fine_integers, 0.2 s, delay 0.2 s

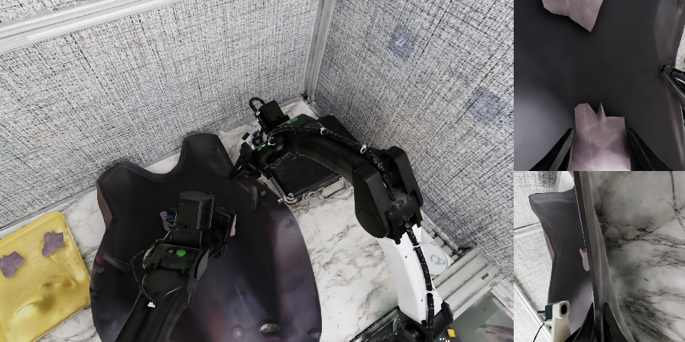R 515 -140 112, 18 80 -57, -39 -47 -79, 7. L 412 -65 112, 38 -52 -76, 48 -59 65, 50. Camera 152 -2 752, 46 -27 -85, -51 -86 -1
51468,-13956,11172,-21067,5416,321,734,41165,-6530,11203,23162,8072,2639,5016

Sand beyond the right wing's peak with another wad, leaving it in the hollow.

51464,-13956,11172,-21064,5432,316,124,41229,-10662,15470,22821,5805,3595,1046
